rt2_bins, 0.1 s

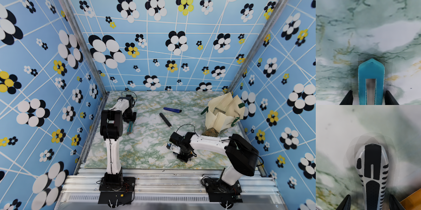R 157 -93 13, -2 -3 -100, 91 -42 0, 46. L 423 287 13, -1 0 -100, -1 -100 0, 39. Camera -120 71 885, 64 0 -77, 1 -100 0

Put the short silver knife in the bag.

0 128 128 128 128 129 128 136 127 129 129 129 127 128 143
